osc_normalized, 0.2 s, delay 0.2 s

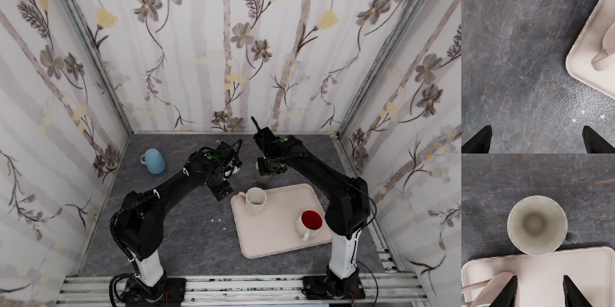R 396 -111 151, 33 -6 -94, 11 -99 10, 47. L 334 101 141, 30 -6 -95, -77 -60 -21, 93. Camera -130 70 900, 63 -3 -77, -2 -100 2

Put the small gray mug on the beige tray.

[0.016, 0.008, 0.000, 0.007, 0.004, 0.022, 0.02, 0.069, 0.118, -0.007, -0.008, -0.077, 0.212, -1.00]
